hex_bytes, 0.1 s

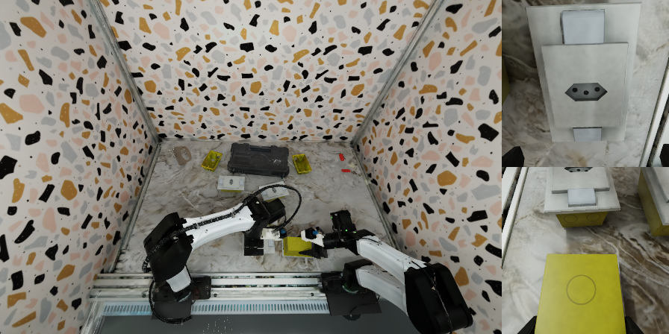R 228 837 258, -82 58 4, 6 1 100, 58. L 31 783 257, 0 100 0, 3 0 -100, 94. Camera 882, 2 79 61, 100 -3 0

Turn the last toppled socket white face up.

80E80D7FC7FD7E77F575880080080080080080000A
